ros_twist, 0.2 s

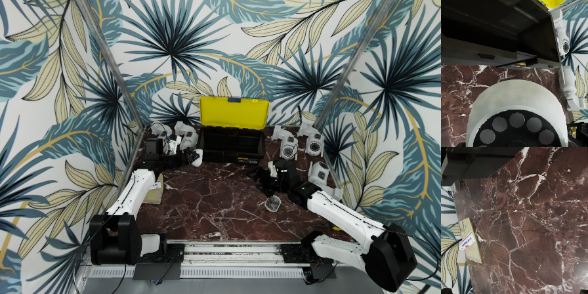R 261 -92 153, 47 64 -61, -25 -57 -79, 84. L 339 178 213, 48 -74 -47, -19 -61 77, 62. Camera -125 58 884, 62 0 -79, 0 -100 0

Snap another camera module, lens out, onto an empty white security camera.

right_twist: {linear: {x: -0.059, y: -0.062, z: -0.039}, angular: {x: -0.62, y: 0.22, z: -0.22}}
right_gripper: {position: 0.085}
left_twist: {linear: {x: 0.073, y: 0.091, z: -0.027}, angular: {x: 0.53, y: -0.20, z: 0.06}}
left_gripper: {position: 0.050}
